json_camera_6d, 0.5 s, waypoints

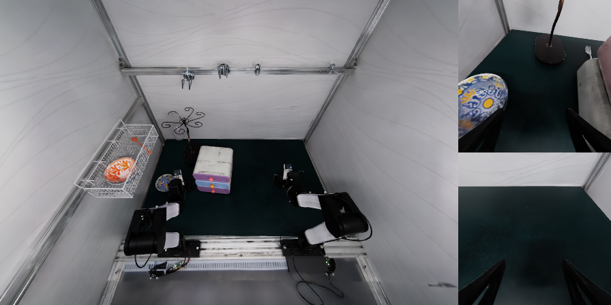R 334 149 952, 3 -32 95, 100 3 -2, 89. L -284 176 923, -17 -34 93, 98 -16 12, 89. Camera 903, 0 -64 -77
{"right": {"position": [0.334, 0.149, 0.952], "rotation": [0.021, -0.948, -0.318, 0.999, 0.029, -0.022], "gripper": 0.089}, "left": {"position": [-0.284, 0.176, 0.923], "rotation": [-0.109, -0.927, -0.359, 0.980, -0.161, 0.118], "gripper": 0.089}}

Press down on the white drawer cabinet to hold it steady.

{"right": {"position": [0.202, 0.090, 0.881], "rotation": [-0.208, -0.950, -0.233, 0.953, -0.251, 0.172], "gripper": 0.051}, "left": {"position": [-0.243, 0.254, 0.862], "rotation": [-0.038, -0.973, -0.228, 0.996, -0.055, 0.069], "gripper": 0.063}}
